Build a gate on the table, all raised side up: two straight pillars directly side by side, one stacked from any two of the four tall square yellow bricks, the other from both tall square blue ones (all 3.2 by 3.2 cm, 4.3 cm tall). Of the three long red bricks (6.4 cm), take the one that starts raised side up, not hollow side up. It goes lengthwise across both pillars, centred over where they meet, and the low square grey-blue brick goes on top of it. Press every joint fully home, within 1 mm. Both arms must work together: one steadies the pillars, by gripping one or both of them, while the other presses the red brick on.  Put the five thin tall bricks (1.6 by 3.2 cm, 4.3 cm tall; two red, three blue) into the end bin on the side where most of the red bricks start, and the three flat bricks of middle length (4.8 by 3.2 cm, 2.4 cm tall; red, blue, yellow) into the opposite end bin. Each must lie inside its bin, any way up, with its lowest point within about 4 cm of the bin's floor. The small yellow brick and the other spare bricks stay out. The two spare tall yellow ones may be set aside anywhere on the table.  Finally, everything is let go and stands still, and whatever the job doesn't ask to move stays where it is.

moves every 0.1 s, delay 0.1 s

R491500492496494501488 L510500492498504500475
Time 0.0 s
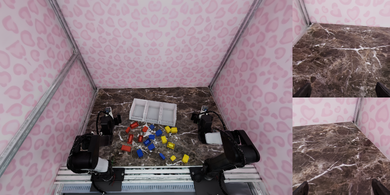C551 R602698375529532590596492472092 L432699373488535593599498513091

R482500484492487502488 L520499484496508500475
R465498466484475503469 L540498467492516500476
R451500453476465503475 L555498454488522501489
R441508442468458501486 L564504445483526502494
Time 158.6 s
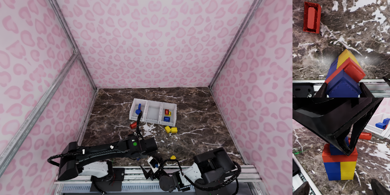C551 R496701293430521568570500572089 L486695303499597526600501499066

L501496500
L500488498
L500481496
L498472493
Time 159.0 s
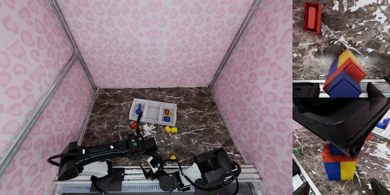C551 R496701293430521568570500572089 L486694303499597526600501499066

L495467490
L476474484
L460481478
L453489478
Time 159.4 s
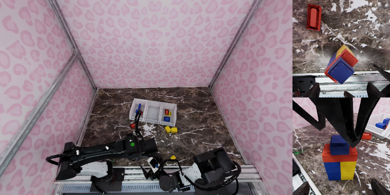C551 R496701293430521568570500572089 L484686299504596527600497498066

L454496480499498504500
L469501489499498505500
L481502494499498506500
L490502498499498505500
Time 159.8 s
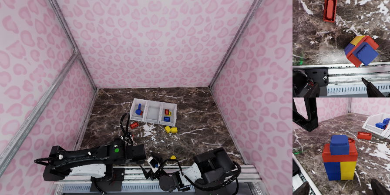C551 R496701293430521568570500572089 L474684294503596527600497498066

L493501499499499504500
L494501499499500503500
L495500499
L496500499
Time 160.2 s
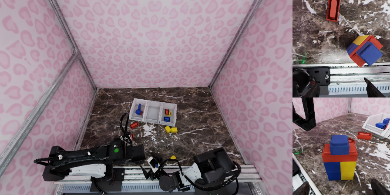C551 R496701293430521568570500572089 L473684294502596526600499499066

L497500499
hold
hold
hold
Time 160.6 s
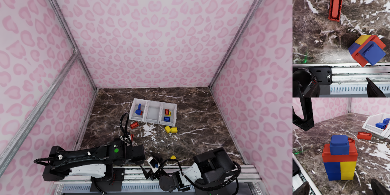C551 R496701293430521568570500572089 L473684294500597526600500499067

hold
hold
hold
hold
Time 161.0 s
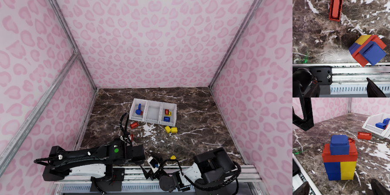C551 R496701293430521568570500572089 L473684294500597526600500499067

hold
hold
hold
hold
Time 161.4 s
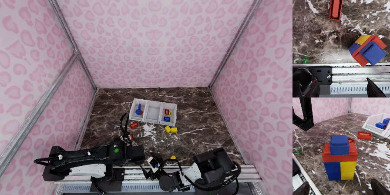C551 R496701293430521568570500572089 L473684294500597526600500499067

hold
hold
hold
hold
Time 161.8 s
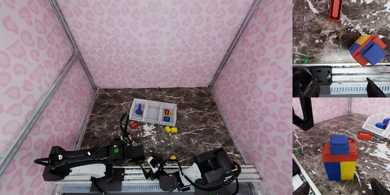C551 R496701293430521568570500572089 L473684294500597526600500499067

done
